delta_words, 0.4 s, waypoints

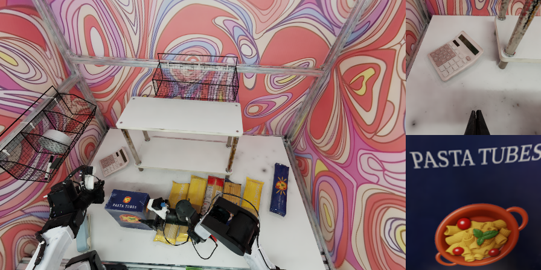R -214 753 272, -99 5 14, 14 2 99, 65. L -408 716 375, 4 52 85, 100 0 -5, 0. Camera 861, 2 74 68, 100 -2 0

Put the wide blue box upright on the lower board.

R left 2 up 60 away 19 tipaway 3 cw 13 tipleft 5 close 41 L right 0 tipaway 0
